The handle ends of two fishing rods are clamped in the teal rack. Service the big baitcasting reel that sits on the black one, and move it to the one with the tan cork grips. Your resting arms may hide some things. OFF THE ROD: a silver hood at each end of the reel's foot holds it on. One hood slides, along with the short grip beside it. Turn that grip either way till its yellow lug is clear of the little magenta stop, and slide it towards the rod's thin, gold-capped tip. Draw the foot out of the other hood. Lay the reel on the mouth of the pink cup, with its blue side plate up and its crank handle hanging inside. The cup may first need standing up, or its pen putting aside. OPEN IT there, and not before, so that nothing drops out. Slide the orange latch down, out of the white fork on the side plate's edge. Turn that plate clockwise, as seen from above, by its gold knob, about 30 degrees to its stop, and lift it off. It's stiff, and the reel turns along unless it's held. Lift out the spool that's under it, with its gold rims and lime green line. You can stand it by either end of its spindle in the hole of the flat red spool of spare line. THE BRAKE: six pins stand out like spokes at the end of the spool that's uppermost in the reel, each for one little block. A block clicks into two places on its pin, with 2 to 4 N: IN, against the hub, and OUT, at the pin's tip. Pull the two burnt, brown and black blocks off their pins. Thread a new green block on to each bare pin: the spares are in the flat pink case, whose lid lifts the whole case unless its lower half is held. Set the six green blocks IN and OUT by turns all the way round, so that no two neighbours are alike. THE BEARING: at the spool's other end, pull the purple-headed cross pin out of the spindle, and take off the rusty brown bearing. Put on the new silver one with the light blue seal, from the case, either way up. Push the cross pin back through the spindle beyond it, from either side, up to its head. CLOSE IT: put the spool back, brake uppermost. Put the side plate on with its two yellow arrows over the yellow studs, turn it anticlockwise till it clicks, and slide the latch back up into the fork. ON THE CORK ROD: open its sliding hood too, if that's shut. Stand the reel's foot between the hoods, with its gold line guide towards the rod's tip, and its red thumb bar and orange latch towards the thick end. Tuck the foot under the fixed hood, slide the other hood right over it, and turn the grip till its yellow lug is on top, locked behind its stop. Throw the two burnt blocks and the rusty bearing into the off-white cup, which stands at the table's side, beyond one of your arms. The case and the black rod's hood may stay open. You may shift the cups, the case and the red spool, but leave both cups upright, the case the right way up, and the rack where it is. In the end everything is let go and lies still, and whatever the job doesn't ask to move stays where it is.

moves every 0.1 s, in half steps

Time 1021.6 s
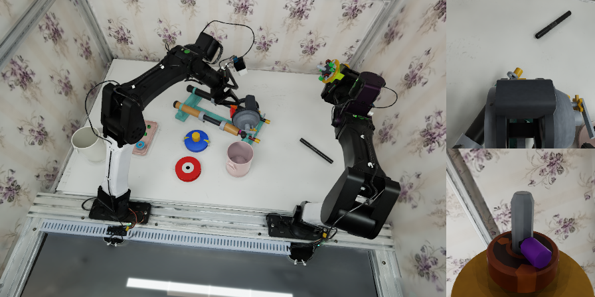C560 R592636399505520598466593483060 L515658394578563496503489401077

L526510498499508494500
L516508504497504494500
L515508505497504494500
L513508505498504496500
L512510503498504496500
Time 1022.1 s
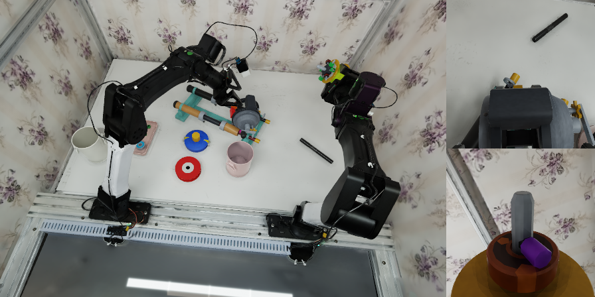C560 R592636399505520598466593483060 L517659393578562494502489401077

L508508503
L506502501
L502496500
L502494500
hold
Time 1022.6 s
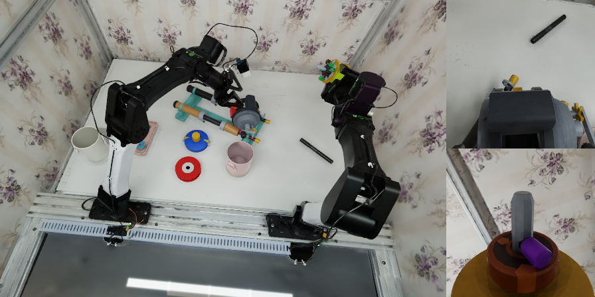C560 R592636399505520598466593483060 L518660394579561493500488401077

hold
hold
L510500499503498508500
L520504500504494516500
L524510500504492522500
L524528494501490528500
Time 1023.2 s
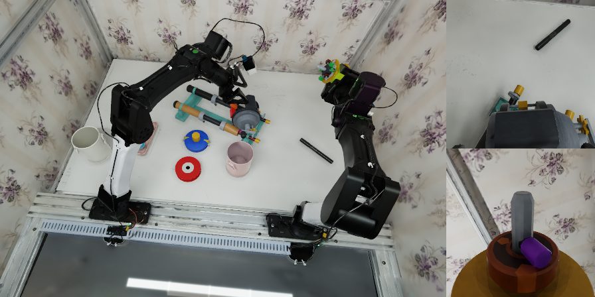C560 R592636399505520598466593483060 L523656394578562496500494400077

L514542495497488528500
L508548499494486525500
L504550502494488521500
L504546504493490515500
L508542503495492511500
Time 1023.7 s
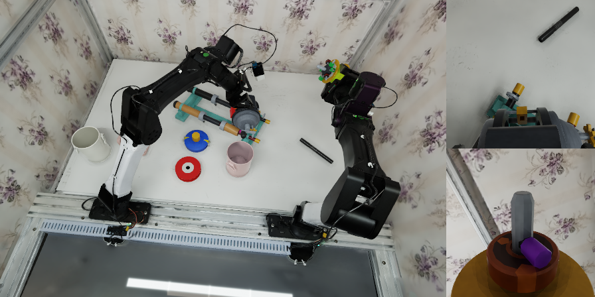C560 R592636399505520598466593483060 L527662394573568498503494400077

L512540501495492509500
L508532503497492508500
L504526504499494506500
L499522506499494506500
L497518506499494506500
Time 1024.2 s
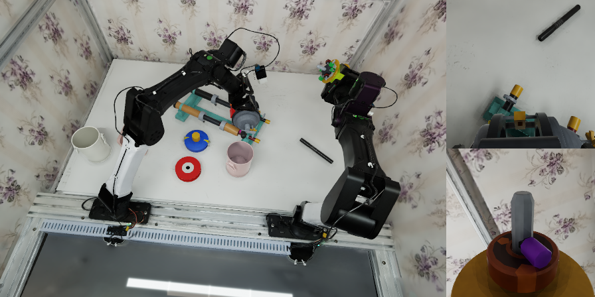C560 R592636399505520598466593483060 L529664393572569497503493400077

L495518507499494506500
L495518507499494506500
L496518504499494506500
L496516502498496504500
L498514500
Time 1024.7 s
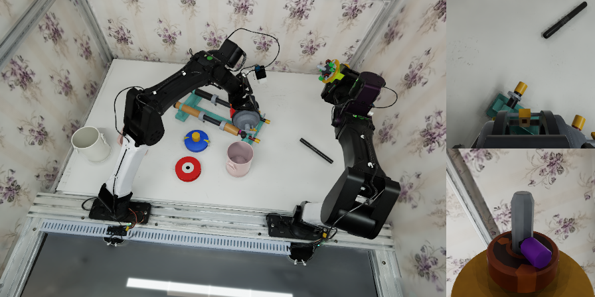C560 R592636399505520598466593483060 L528665394571570500506493400077

L498510498
hold
hold
hold
hold
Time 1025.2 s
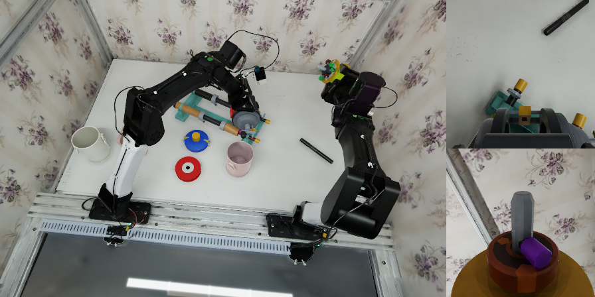C560 R592636399505520598466593483060 L528667394570571499507493400077

hold
L502498498500500500467
L502498498500500500467
L502498498500500500482
L500498500500500500489
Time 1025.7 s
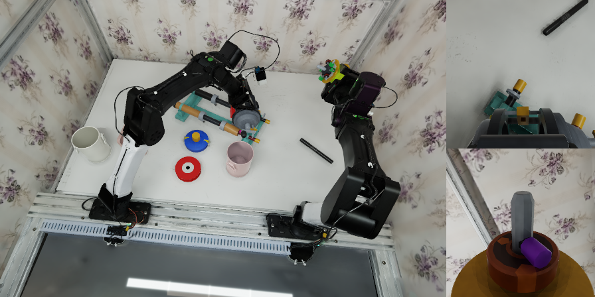C560 R592636399505520598466593483060 L528667394570571499506493400056

L500498500500500500489
L500498500500500500489
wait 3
R500500500500500500490
hold
R500500500500500500504
L498488504
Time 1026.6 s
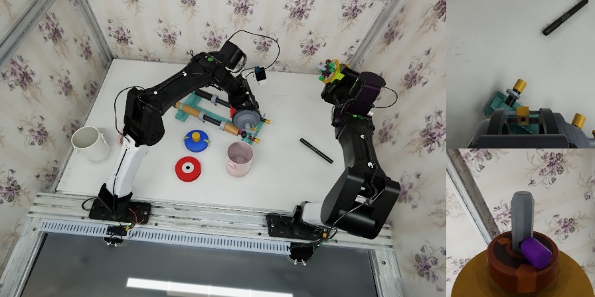C560 R592636399505520598466593483060 L528667394570571499506492400056

L497480508
R500500500500500500490 L495466509
L494452505
R500500500500500500504 L490438499
L485430495
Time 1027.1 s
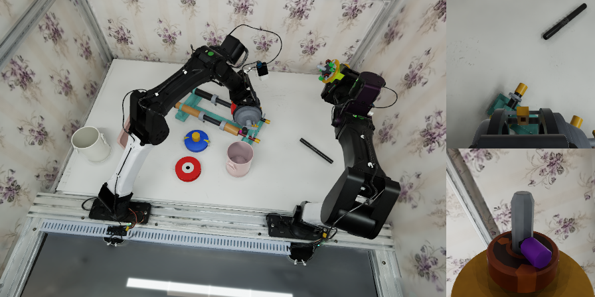C560 R592636399505520598466593483060 L529661395570571499507493400056

R500500500500500500490 L469426487
L454428480
R500500500500500500504 L456428476507510493490
L464410477520518482490
L492394475541534462490
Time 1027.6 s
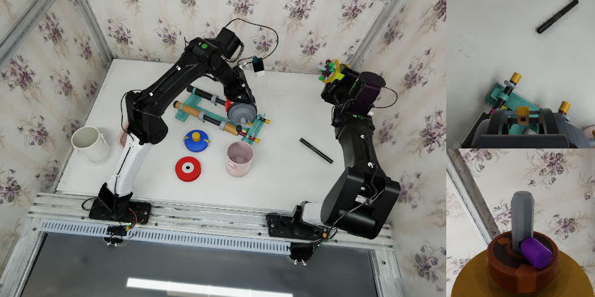C560 R592636399505520598466593483060 L523657392568573497504492400056

R500500500500500500490 L520374476561546442490
L537370470576556428490
R500500500500500500504 L543370468585560422490
L534376459591562421490
R500500500500500500490 L523376448595562421490
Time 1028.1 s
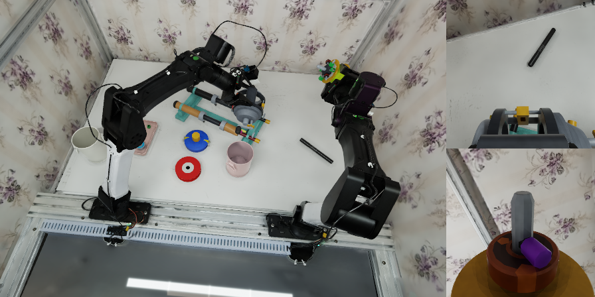C560 R592636399505520598466593483060 L526651386585552494478524405056

L503378431599560420490
R500500500500500500504 L488378419603558420490
L473384402605556420490
R500500500500500500490 L462390395607554419490
L454402392603550424490
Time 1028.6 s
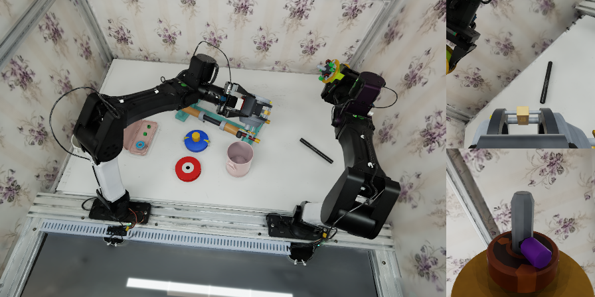C560 R592636399505520598466593483060 L522647371595525483470569434056

R500500500500500500504 L448410394600546428490
L440422393596540433490
L433434390592538437490
R500500500500500500490 L433444392587534441490
L436450398583532444490
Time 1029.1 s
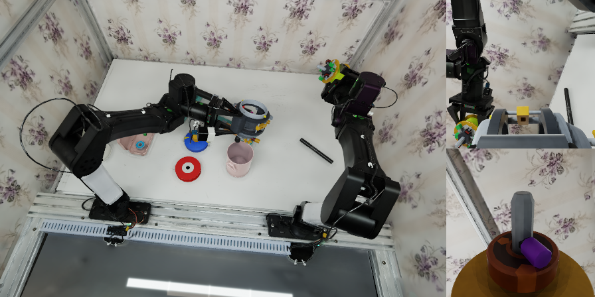C560 R592636399505520598466593483060 L512645353595507469484595474056

R500500500500500500504 L450464414568524453490
L463476427553518463490
R500500500500500500490 L476486440540512472490
L483492449530506477490
R500500500500500500504 L487484467524504482490
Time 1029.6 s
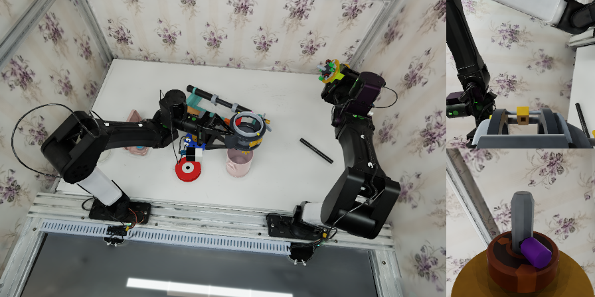C560 R592636399505520598466593483060 L508649341592503460493599491056

L488472481522500482490
R500500500500500500490 L491464491520498482490
L491466493519498484490
R500500500500500500504 L491468493517498486490
L491470493515498489490
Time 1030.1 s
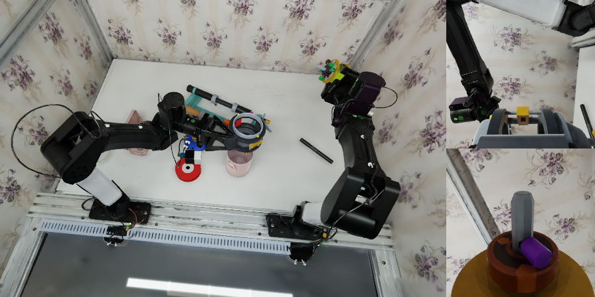C560 R592636399505520598466593483060 L507648340592501460497600496056

R500500500500500500490 L491474493513498489490
L496484496509500493490
R500500500500500500504 L498496500
hold
R500500500500500500490
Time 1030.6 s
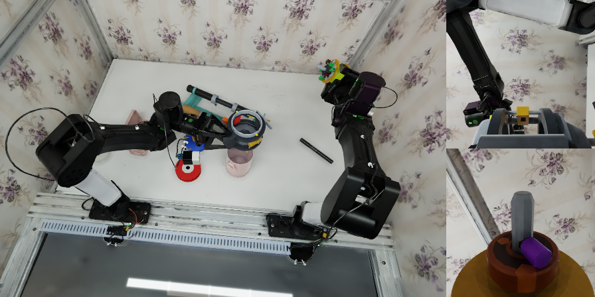C560 R592636399505520598466593483060 L506645339591499460502600502056

hold
R500500500500500500504 L497516506
L493532511
R500500500500500500490 L493548511
L493562513
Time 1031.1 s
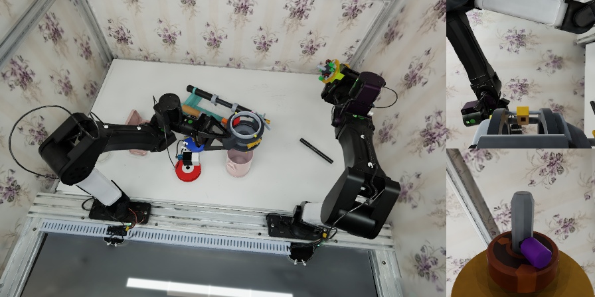C560 R592636399505520598466593483060 L506649340592499460501600501056

R500500500500500500504 L497566510
L497562506
R500500500500500500490 L498560502
L498560500
R500500500500500500504 L498556500
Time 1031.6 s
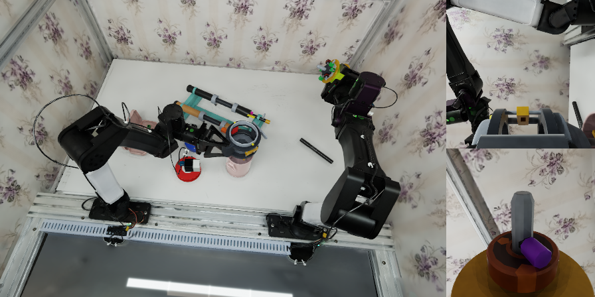C560 R592636399505520598466593483060 L506661340592500460500600500056

L500554500
R500500500500500500490 L500534500
L500518500
R500500500500500500504 L498506498
L498508498
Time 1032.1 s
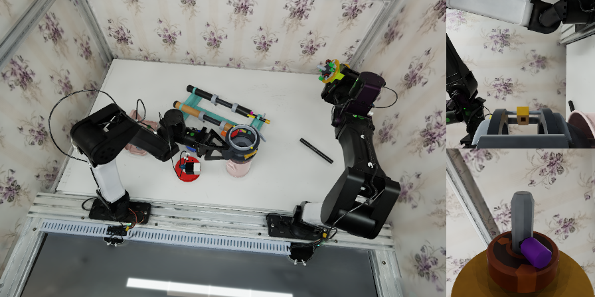C560 R592636399505520598466593483060 L506665340592499460502600502056

R500500500500500500490 L498510498
L500512498
R500500500500500500504 L500510500
L500506500
R500500500500500500490
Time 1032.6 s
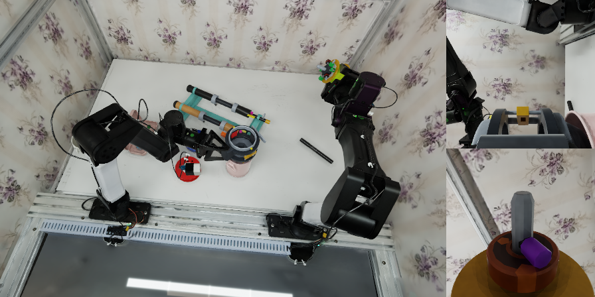C560 R592636399505520598466593483060 L505666340592499460501600501056

hold
R500500500500500500504
L500506496
R500500500500500500490 L497512494
L498516496
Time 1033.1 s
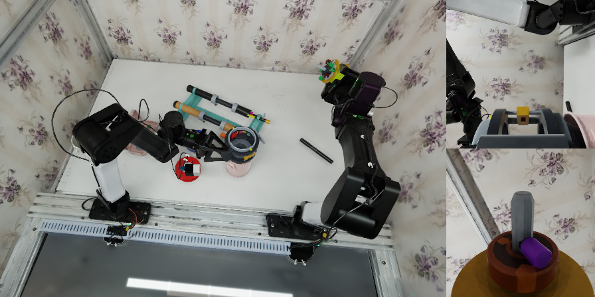C560 R592636399505520598466593483060 L505668340592500460501600501056

R500500500500500500504 L500516498
L500514500
R500500500500500500490 L500514500
L500508500
R500500500500500500504 L500506500
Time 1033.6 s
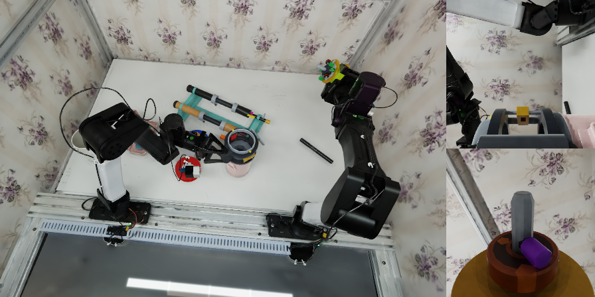C560 R592636399505520598466593483060 L505670340591499460502600502056

L500506500
R500500500500500500490 L500506502
L500506502
R500500500500500500504 L500506502
L500506500
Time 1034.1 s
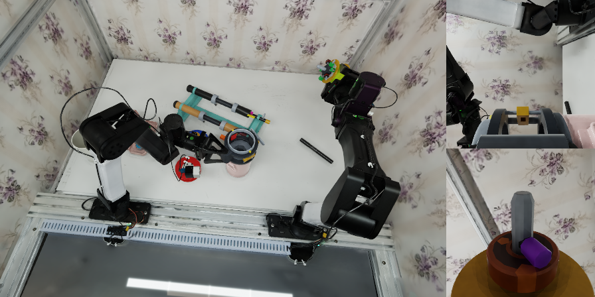C560 R592636399505520598466593483060 L505670339591499459502600503056

R500500500500500500490 L500506500
L500506500
R500500500500500500504 L500506500
L500506500
R500500500500500500490 L500506500
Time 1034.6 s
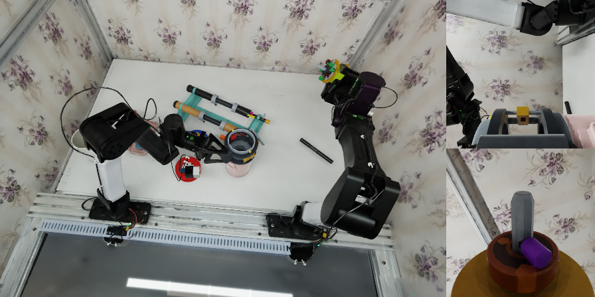C560 R592636399505520598466593483060 L505670339591499459502600503056

L500506500
R500500500500500500504 L500506500
L500506500
R500500500500500500490 L500504500
L500504500
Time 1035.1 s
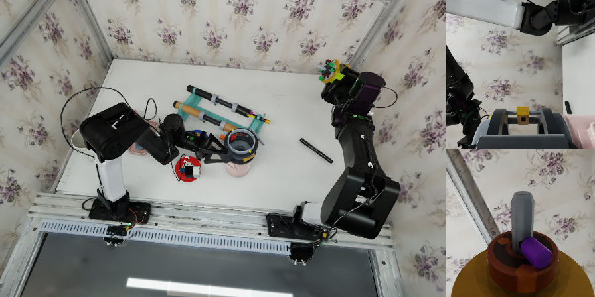C560 R592636399505520598466593483060 L505670339591499459502600503056

R500500500500500500504 L500504500
L500504500
R500500500500500500490 L500504500
L500504500
R500500500500500500504 L500504500
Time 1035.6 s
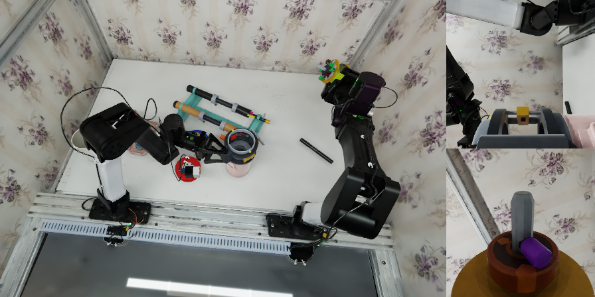C560 R592636399505520598466593483060 L505670339591499459502600503056

L500504500
R500500500500500500490 L500504500
L500504500
R500500500500500500504 L500502500
L500500500
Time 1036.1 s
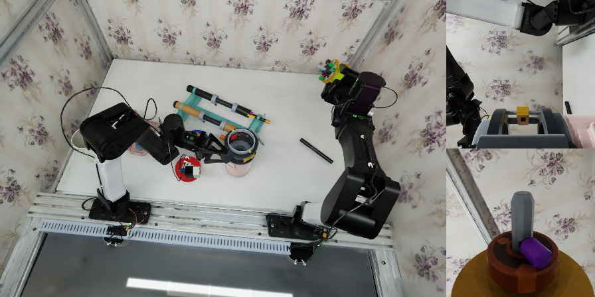C560 R592636399505520598466593483060 L505670339591499459502600503056

L500500500498500500514
R500500500500500500490 L500500500498500500506
hold
R500500500500500500504 L500492502
L500494502
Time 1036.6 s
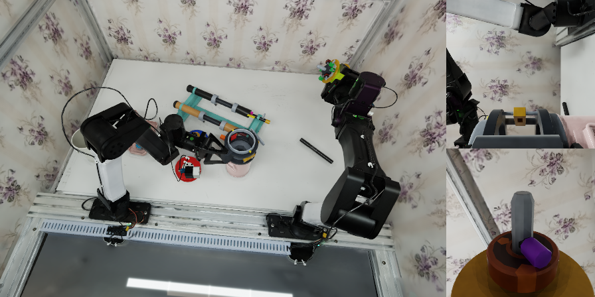C560 R592636399505520598466593483060 L505671339591499459501600501062

R500500500500500500490 L500494502
L502496500
R500500500500500500504 L502496500502500500515
L500496502502498500515
L500494502504498498509
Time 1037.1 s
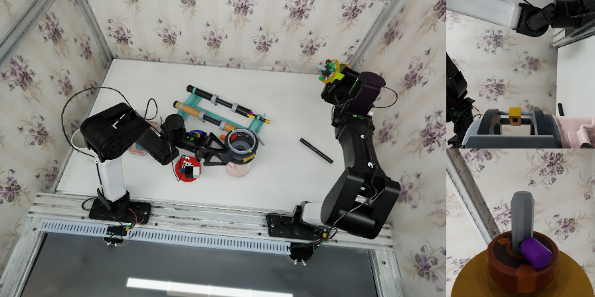C560 R592636399505520598466593483060 L505672339591500459499600498076

R500500500500500500490 L500488500508498495500
L500486500507500493500
R500500500500500500504 L500488500507500493500
L500486500507500493500
L500488500506500495500
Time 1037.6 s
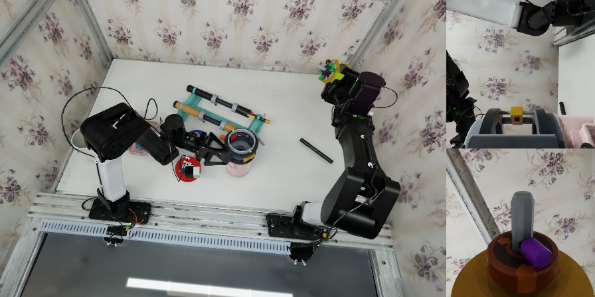C560 R592636399505520598466593483060 L505671340592500460500600500076

R500500500500500500490 L490492499
L478494498
R500500500500500500504 L469494495
L465492495
R500500500500500500490 L465492493504498500500
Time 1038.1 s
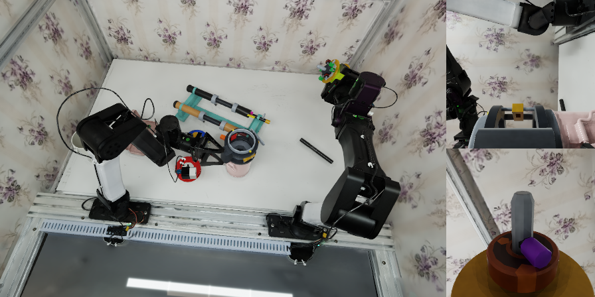C560 R592636399505520598466593483060 L501671339592500462501600500076

L463492491504496504500
R500500500500500500504 L459494494505490508500
L458500498503486514500
R500500500500500500490 L460510502500482518500
L462520504496482520500
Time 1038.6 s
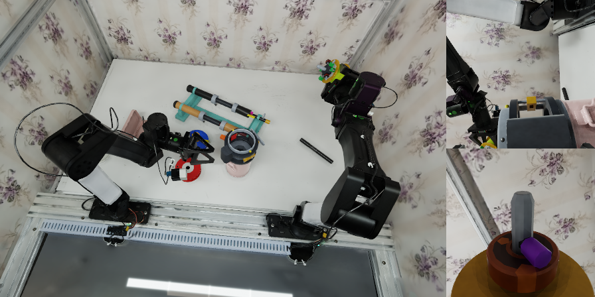C560 R592636399505520598466593483060 L493666338595504469499600508076

R500500500500500500504 L474528504492486519500
L486532503489492515500
L494528501489498511500
R500500500500500500490 L496522500491498507500
L496516500492500505500
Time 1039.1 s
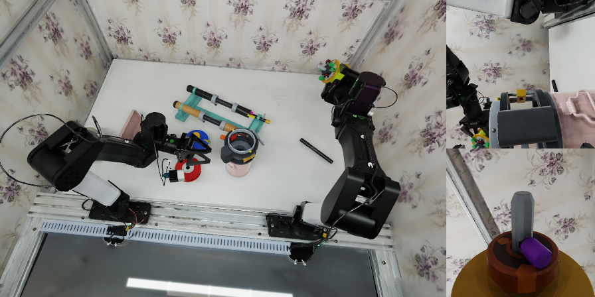C560 R592636399505520598466593483060 L491668338596508474493600507076

R500500500500500500504 L498514500494500505500
L498510502494500505500
L498506500
R500500500500500500490 L500504502
hold
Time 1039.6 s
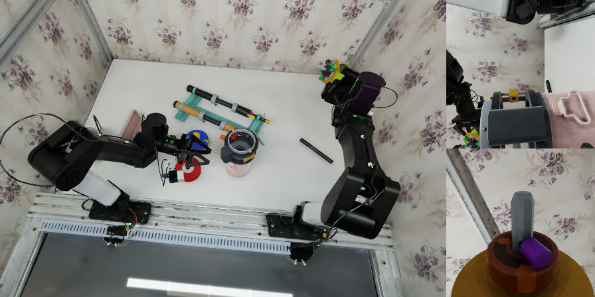C560 R592636399505520598466593483060 L491670338596510474491599504076

R500500500500500500504
L500496500
R500500500500500500490 L500494500
L500494500
R500500500500500500504 L500494500
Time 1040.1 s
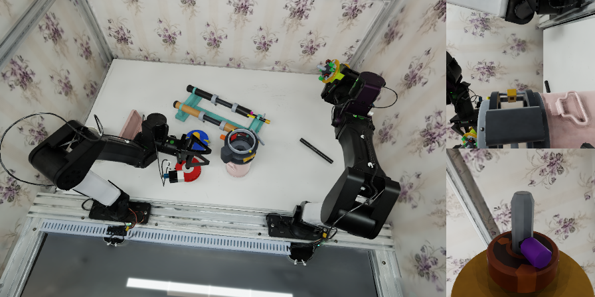C560 R592636399505520598466593483060 L491671338596510474490599503076

L500494500
L502494500
R500500500500500500490 L502494500
L502494500
R500500500500500500504 L500494500
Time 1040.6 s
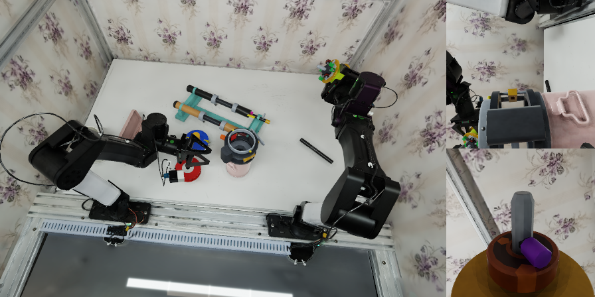C560 R592636399505520598466593483060 L491670339596510474491599504077

L500496498
R500500500500500500490
hold
R500500500500500500504
hold
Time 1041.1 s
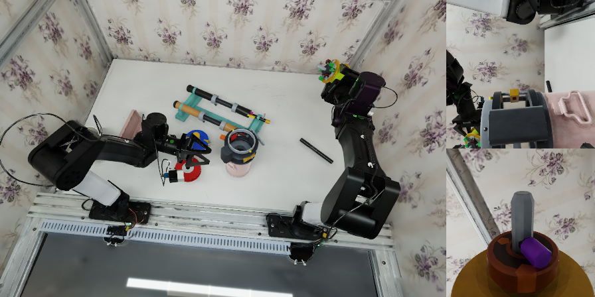C560 R592636399505520598466593483060 L491670339596510474491600504076

R500500500500500500490
hold
R468500503498492498504
R436500506498484498500
R390502508496472498490
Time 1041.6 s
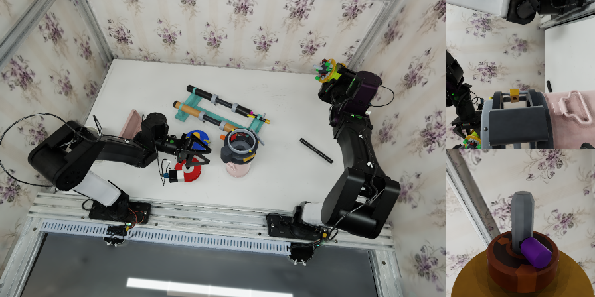C560 R587636400501520598467593481060 L491670339596510474491600504077

R360502507494464497490
R348502503491460495504
R347500497491460495500
R350500488493460495500
R351506480496460496500
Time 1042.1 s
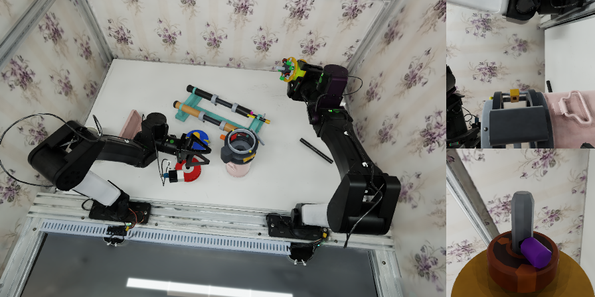C560 R556635401474523594475592470060 L491670339596510474491600504077

R352514470496460496490 L496488516488490497494
R352516464496460496490 L491476533478480496494
R359518459496462496504 L484456560457464494485
R369522454496464496500 L478446580443452491489
R381524449496466496500 L475432595431442489483
